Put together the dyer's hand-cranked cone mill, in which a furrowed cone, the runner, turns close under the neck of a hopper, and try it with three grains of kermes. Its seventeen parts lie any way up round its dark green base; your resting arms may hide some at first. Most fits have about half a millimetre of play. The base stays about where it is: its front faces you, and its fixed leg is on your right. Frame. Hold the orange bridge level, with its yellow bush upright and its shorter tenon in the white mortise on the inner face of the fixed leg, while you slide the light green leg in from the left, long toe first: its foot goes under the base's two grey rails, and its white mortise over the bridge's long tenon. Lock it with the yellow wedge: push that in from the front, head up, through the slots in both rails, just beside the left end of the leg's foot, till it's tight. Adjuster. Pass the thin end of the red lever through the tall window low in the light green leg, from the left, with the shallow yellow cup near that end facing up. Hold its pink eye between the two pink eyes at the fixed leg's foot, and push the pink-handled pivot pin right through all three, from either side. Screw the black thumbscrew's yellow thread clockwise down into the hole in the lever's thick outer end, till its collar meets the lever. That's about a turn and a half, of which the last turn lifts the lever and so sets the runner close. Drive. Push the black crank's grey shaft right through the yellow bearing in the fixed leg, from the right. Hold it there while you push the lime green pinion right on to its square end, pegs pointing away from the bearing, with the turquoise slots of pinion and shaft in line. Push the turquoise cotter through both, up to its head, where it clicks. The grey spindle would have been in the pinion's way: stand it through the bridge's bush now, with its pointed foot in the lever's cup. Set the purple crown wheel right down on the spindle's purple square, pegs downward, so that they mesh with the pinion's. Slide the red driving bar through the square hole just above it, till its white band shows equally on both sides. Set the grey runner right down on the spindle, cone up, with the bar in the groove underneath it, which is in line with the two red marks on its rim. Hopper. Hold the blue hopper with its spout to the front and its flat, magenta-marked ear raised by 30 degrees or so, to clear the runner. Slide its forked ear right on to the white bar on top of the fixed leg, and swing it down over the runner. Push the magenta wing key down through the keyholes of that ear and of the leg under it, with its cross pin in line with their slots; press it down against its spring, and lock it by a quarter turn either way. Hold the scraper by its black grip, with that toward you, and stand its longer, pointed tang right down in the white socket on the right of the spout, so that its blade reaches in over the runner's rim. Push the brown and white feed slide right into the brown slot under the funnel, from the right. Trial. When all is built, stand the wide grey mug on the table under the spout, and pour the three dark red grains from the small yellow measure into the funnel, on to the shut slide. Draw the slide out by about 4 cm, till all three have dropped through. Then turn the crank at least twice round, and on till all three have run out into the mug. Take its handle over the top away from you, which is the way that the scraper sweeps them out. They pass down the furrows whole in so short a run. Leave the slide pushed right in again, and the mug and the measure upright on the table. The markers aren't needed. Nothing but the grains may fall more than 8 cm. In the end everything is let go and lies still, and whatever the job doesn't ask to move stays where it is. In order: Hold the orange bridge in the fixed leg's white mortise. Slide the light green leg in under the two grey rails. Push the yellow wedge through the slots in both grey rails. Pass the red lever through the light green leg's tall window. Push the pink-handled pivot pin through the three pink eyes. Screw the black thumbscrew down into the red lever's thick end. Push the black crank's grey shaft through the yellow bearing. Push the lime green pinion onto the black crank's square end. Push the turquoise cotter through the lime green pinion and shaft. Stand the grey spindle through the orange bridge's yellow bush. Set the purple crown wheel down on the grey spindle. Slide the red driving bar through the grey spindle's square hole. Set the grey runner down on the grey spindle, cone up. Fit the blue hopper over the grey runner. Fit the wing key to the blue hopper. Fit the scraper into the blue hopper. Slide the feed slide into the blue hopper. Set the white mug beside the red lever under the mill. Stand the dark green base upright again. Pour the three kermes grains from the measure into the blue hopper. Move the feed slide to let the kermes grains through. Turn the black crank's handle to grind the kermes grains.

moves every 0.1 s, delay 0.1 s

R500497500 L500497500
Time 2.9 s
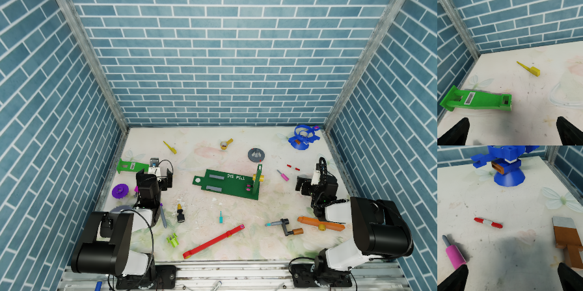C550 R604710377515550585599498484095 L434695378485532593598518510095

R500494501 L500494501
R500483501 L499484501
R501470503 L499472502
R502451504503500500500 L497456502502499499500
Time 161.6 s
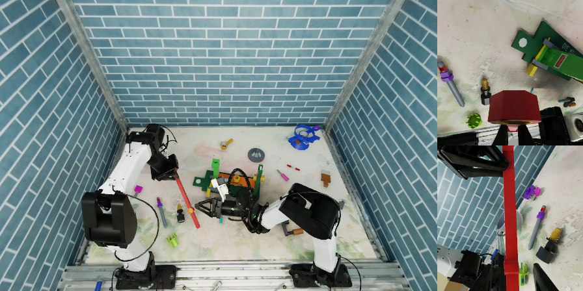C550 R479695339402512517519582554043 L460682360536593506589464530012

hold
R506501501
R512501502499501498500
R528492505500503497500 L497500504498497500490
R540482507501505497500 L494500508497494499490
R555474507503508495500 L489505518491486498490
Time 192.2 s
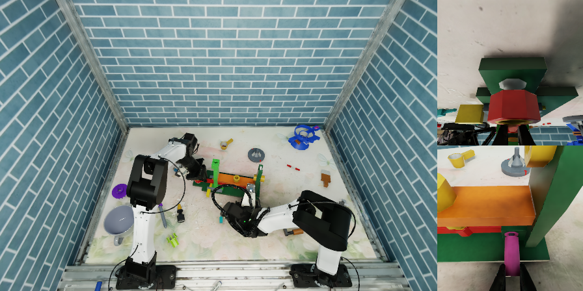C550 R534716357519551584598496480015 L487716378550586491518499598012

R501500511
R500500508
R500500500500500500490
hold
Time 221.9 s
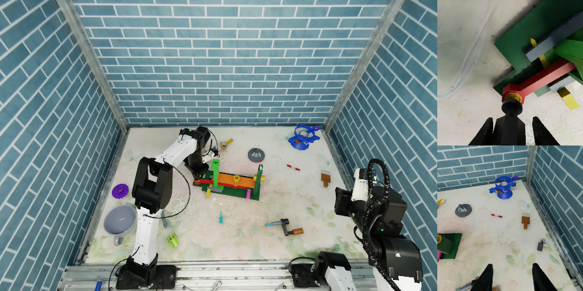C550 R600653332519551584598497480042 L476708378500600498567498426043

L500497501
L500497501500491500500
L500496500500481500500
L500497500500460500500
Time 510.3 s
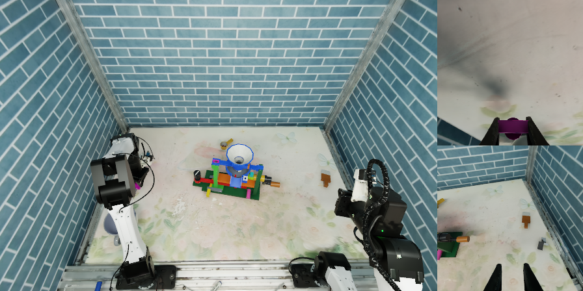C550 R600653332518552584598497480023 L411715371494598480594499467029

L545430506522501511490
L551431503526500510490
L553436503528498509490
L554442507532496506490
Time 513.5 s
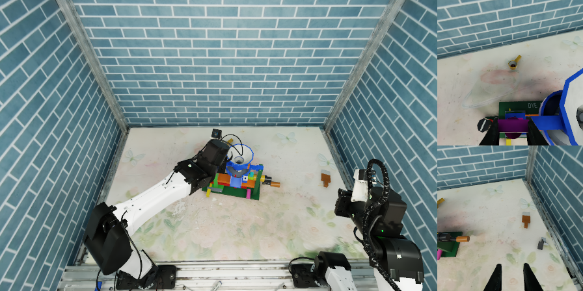C550 R600654331518552583598497480023 L498665375515558580598504479029

L503480503508498492490
L503481503508499493490
L503482502507499494490
L503485502505500495490
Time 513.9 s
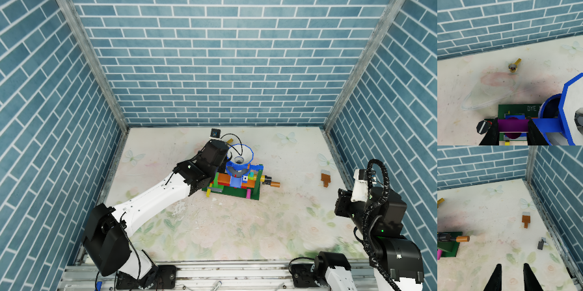C550 R600654331518552583598497480023 L498664375516555582598502480029

L503491502503500497490
L502497501
hold
hold
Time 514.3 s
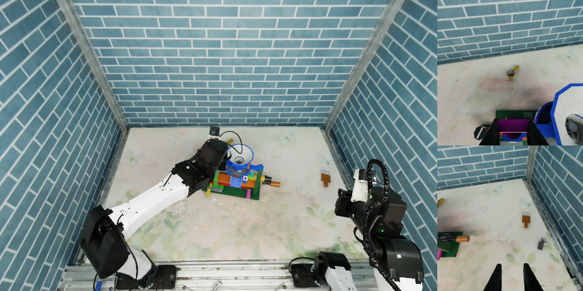C550 R600654331518552583598497480023 L499659376518550585598498481029

hold
hold
hold
L500502500
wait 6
L500502500
L500503500
L500505500
L500506500
L500508499
L500509499
L500509500
L501507500502500500490
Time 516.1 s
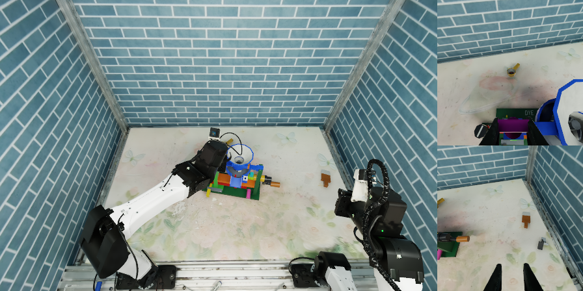C550 R600654331518552583598497480023 L498662376517552584598499481029

L501507501
L501506501
L501504501
L501502501
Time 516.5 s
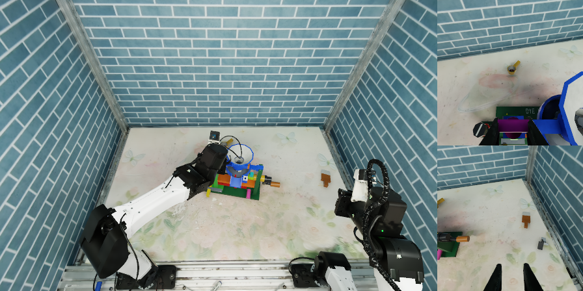C550 R600654331518552583598497480023 L498665375517552584598499481029

hold
hold
hold
hold
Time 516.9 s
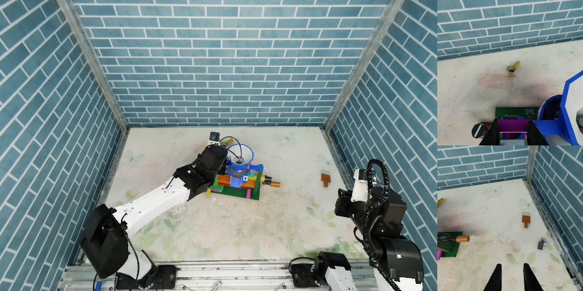C550 R600654331518552583598497480023 L498666375517551584598499481029

hold
hold
hold
hold
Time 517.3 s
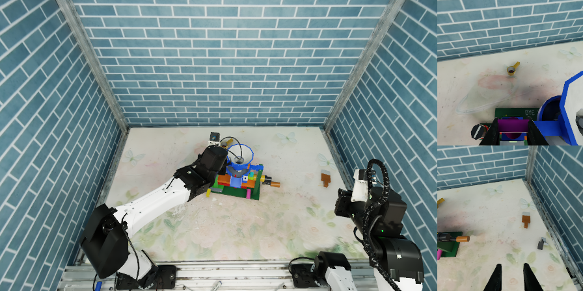C550 R600654331519552583598497480023 L499666376517550585598499481029

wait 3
L499501500
L499503500499501499490
L499504499
L500504499
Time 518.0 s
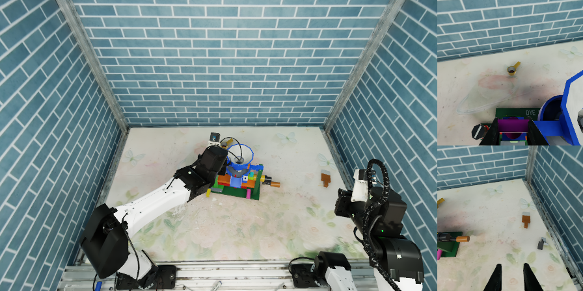C550 R600654331519552583598497480023 L498666376517550585598499481029

L499505499
L498506501
L498507501
L499508501
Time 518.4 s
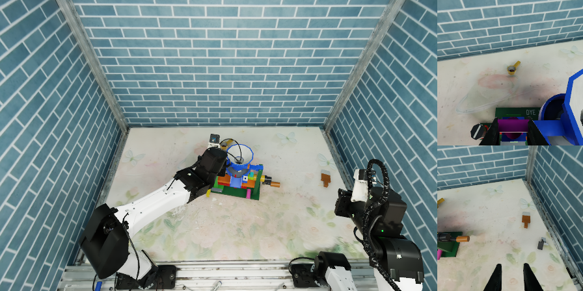C550 R600654331519552583598497480023 L498667375517550585598499481029

L501507500
L501510500
L500512500
L500513500
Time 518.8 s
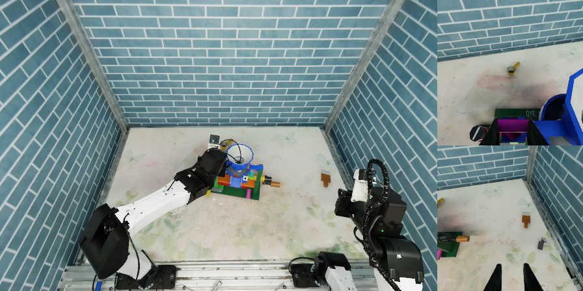C550 R600654331519552583598497480023 L498668376518549585598499480029

L501514499
L501514499497501500490
L501515499497501500490
L501516500497501501490
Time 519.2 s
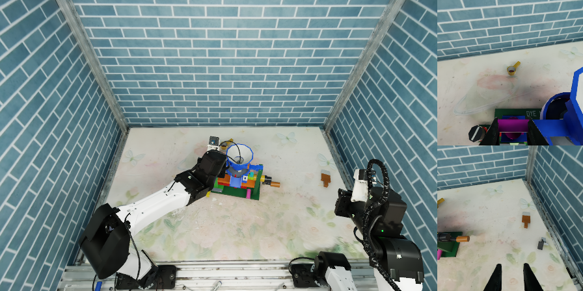C550 R600654331519552583598497480023 L498670376518548586598499481029

L500517500497501501490
L500518500497501501490
L500520500496501501490
L501520500496501501490
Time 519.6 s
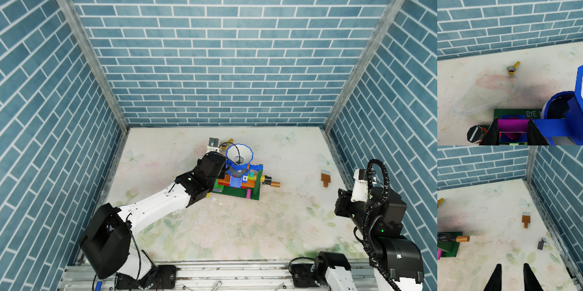C550 R600654331519552583598497480023 L498671376518547586598498481029

L501520500496501502490
L500519500495501502490
L500519500495501503490
L500519500495501503490
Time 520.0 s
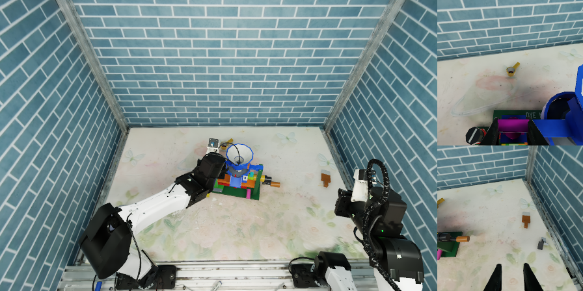C550 R600654331519552583598497480023 L498671376518546587598497481029

L500519499495501502490
L500519500495501502490
L500500500500500500490
L500500500
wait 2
L499501501
L500502501498500501490
L500504501497501501490
L501505502495503502490
L502505502495510502490
L502505502495516503490
L502505501496522503490
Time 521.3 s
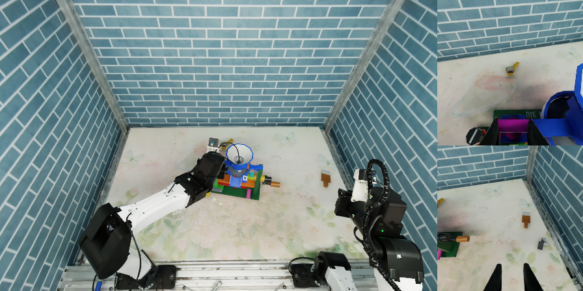C550 R600654331519552583598497480023 L498671376521547586597498477029

L503505500497526502490
L504505499499528502490
L505505499499528502490
L505505498500528502490
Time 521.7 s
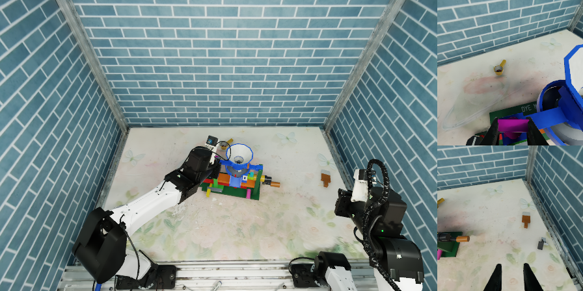C550 R600654331519552583598497480023 L498671376538550578591497458029

L505505498500529502490
L505505498500529502490
L505505498500529502490
L505505498500529502490
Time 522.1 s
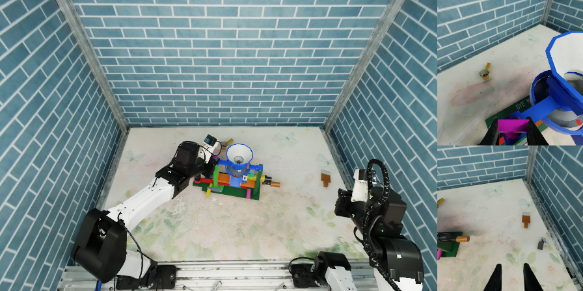C550 R600654331519552583598497480023 L498671376557549566577498436029

L504505497500529502490
L504505497500529502490
L504505497499529502490
L504505497499529503490
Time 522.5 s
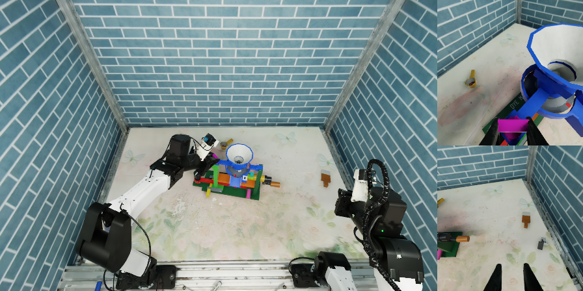C550 R600654331519552583598497480023 L498671376574549547554498416029

L503505497500529502490
L502506497500528502490
L502506497501528501490
L502505496501528501490
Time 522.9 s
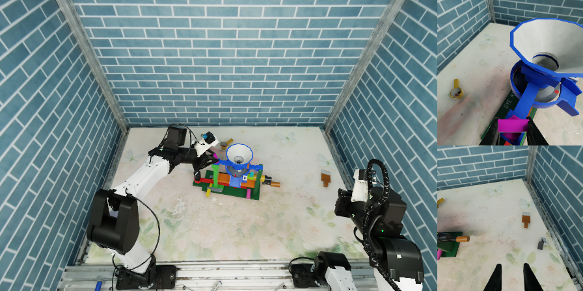C550 R600654331519552583598497480023 L498671376583550525530497405029

L502506496501528501490
L501506496501528501490
L501505496502528500490
L501505496502528500490
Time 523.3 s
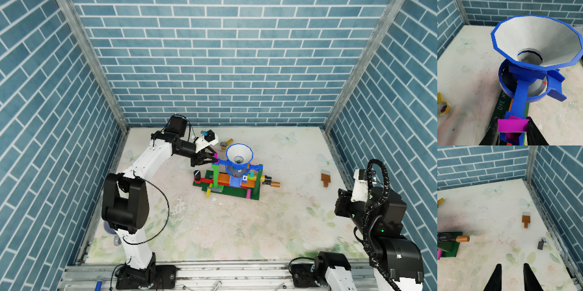C550 R600654331519552583598497480023 L498671375586551502505496400029

L500505495503527499490
L500505495503522498490
L500505495503518497490
L500505496502511497490
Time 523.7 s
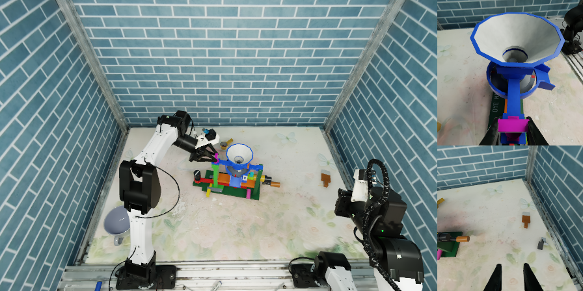C550 R600654331519552584598497480023 L498671375583553482481497402029

L500505497500507497490
L500505498498504497490
L500505500497502498490
L500505500496501498490
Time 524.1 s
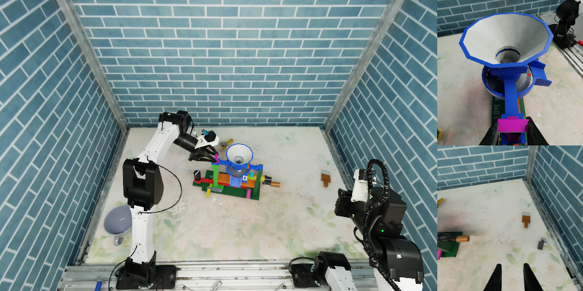C550 R600654331519552584598497480023 L498671375582553479474501403029

L501505500496500498490
L501505500496500498490
L501505500497500499490
L501505500
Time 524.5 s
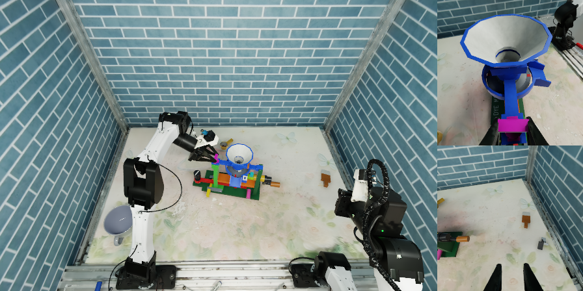C550 R600654331519552584598497480023 L498671375584550478474500403029

L501505500
L500505500
L500505500
L500503500
L499501501501500501490
L499501501501500501528
L499501501501500501528
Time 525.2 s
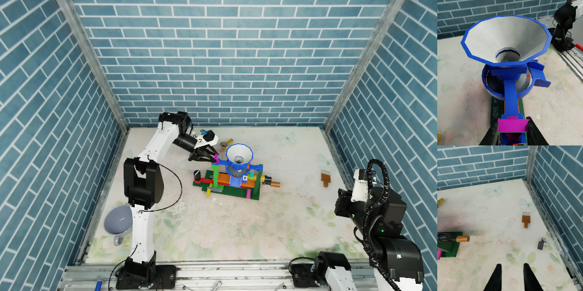C550 R600654331519552584598497480023 L498671375584550478474500403032

L499501500500499501520
L499498497
L499496496
L499495494497499501500
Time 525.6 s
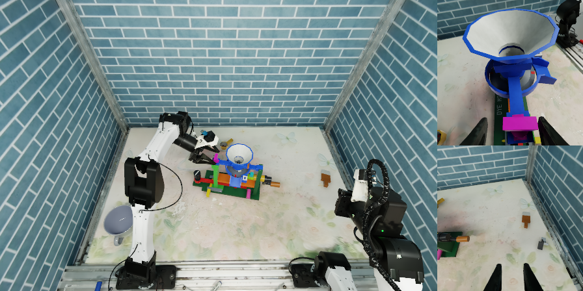C550 R600654331519552584598497480023 L498673376584551479473503404055

L499494494497499501500
L499494494497499501500
L499494495
L499494495
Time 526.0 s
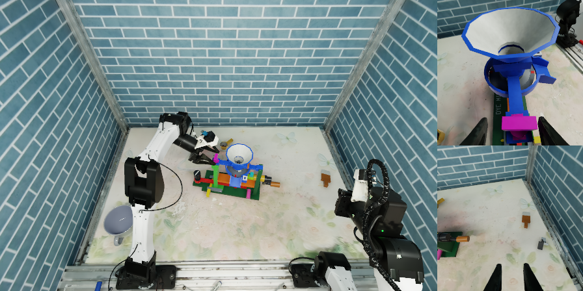C550 R600654331519552584598497480023 L498673376583551478474502404055

L499494496
L500494497
L500495498
L500497499
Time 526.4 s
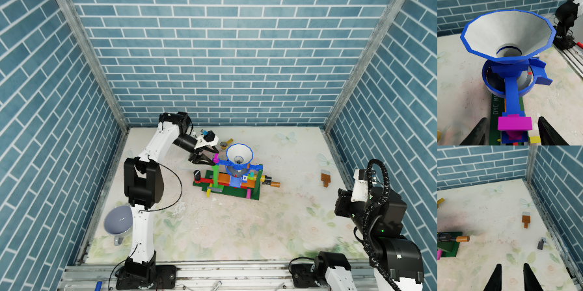C550 R600654331519552583598497480023 L498673375583551478474500403055

hold
hold
hold
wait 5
R502504505499500500519 L497502502
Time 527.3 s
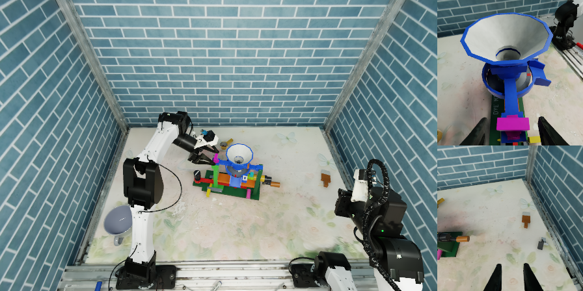C550 R600654331519552584598497480023 L498672375583551478474500403055

R504509510498500500519 L494503502
R511520522496502499511 L484504504500499501500
R517532534495503500500 L475505505
R524547542494503500500 L463498500499494507500
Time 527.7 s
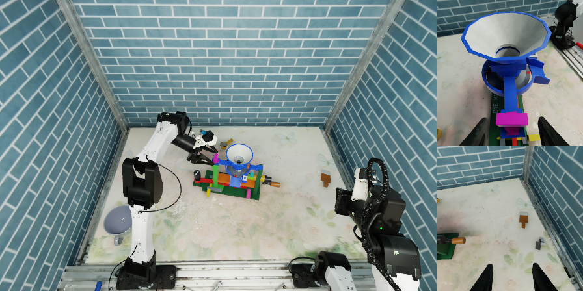C550 R602654332521552583597496478042 L497672375583551478475500403055

R530552544496504500500 L456491494498490511500
R534554538499503500500 L451479482498481518500
R535552534502503500500 L448467471498473522500
R535553524503503500500 L447464467499464524500
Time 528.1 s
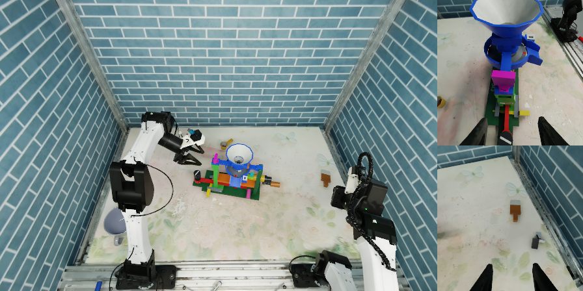C550 R611674343526563573595494470042 L484671374580558485485496401055

R534555518503503499500 L447469471501459523500
R531557507503503499500 L447482476500453520500
R529558499503503499500 L447490481500450516500
R522550492504502499500 L448494483502448512500
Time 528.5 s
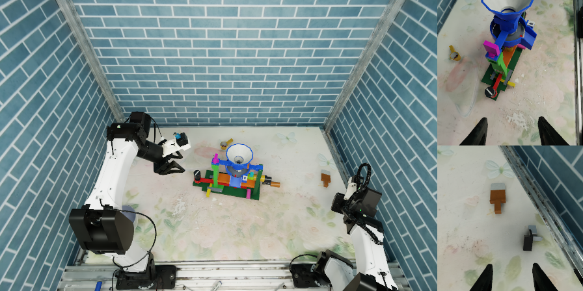C550 R624700344531570565592495461042 L466657356564576516527498404055

R517543490505502499500 L448492486505447509500
R510524495507500498500 L449492487509447505500
R506511499508499498500 L449491489511446502500
R503499504507498497500 L450494490514447499500
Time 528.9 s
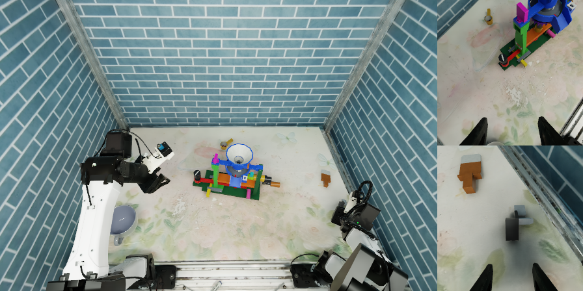C550 R630715339534571562589497455042 L453655344541580545569505428055

R500498504505498498500 L451493491516447497500
R497502502503498500500 L452493492519448494500
R495505500501498501500 L452490493521449492500
R494506499501498502500 L455488495523453491500
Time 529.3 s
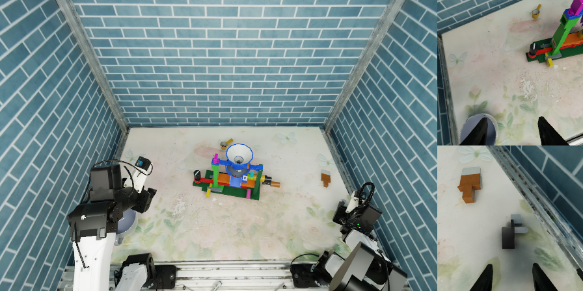C550 R631713340537566566589496455042 L441657333515572568595509469055

R494507499500498502500 L458486497523457491500
R494506499 L466484502521467493500
R497503500 L472481505518475495500
L480480510515483498500
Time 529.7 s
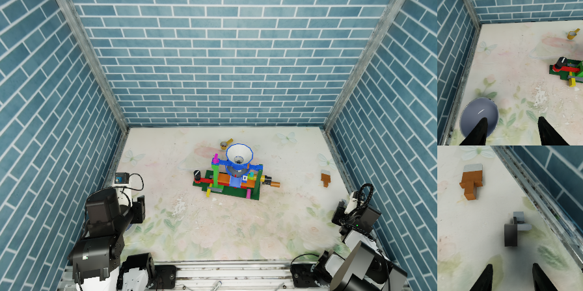C550 R630715340535567566590497456042 L433659328493561579600502507055

L486481512512490500500
L490481513510494501500
L492481513509496501500
L493481513509497502500
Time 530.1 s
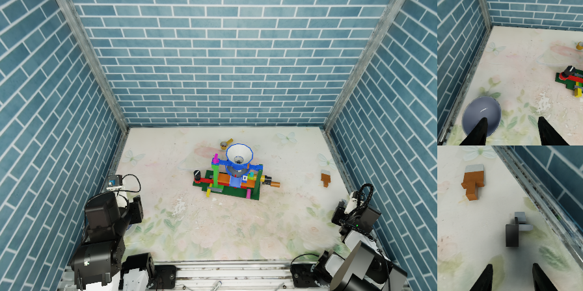C550 R630715340534566567590497456042 L430659327488559580599500516055

L493481513509497502500
L494482512508497502500
L495486510506498501500
L497490507504499501500
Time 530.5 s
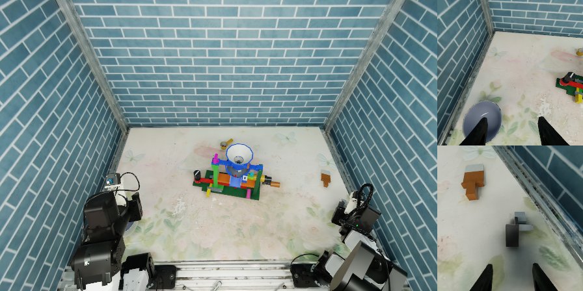C550 R630715340534566567590497456042 L429657329486555582598499517055

L498492504
L500494502
L501496500
L501497500
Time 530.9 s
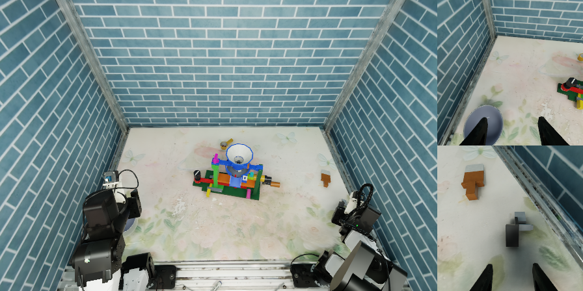C550 R630715340534566567590497456042 L428655331484553584598499519055

L501498499
hold
hold
hold
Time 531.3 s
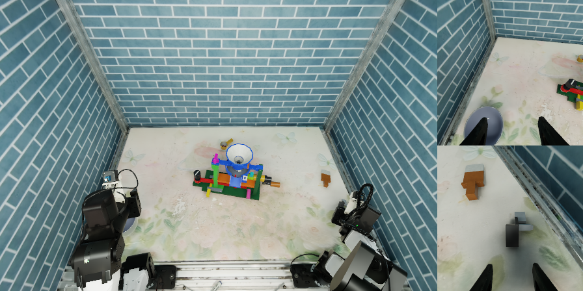C550 R630715340534566567590497456042 L428654331484552584598499519055

hold
R500502502
R501504504
R504508510499500501500
R508510516
R512510521501502499500
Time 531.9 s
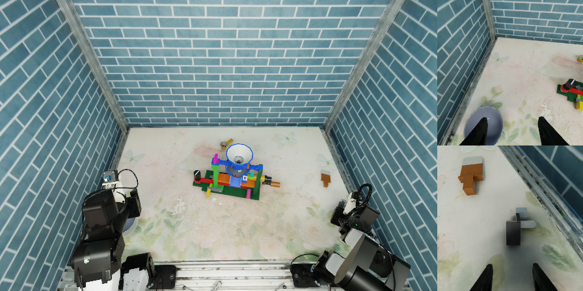C550 R629719340532570564590498457042 L428654331484552584598499519055

R517504525504503497500
R520495527506503495500
R516497521505503496500
R511498514503503498500
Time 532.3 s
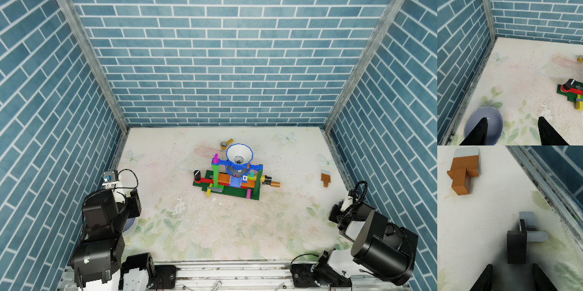C550 R632723345531570564591498458042 L428654331484552584598499519055

R508498509502503499500
R506498505501503499500
R504499503
R504499503
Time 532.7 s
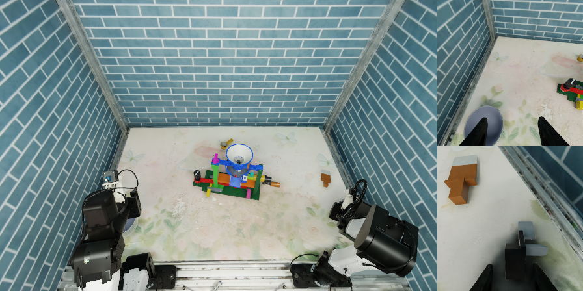C550 R633723348533568566590498457042 L428654331484552584598499519055

R504499503
R503499502
R503499502
R503499501
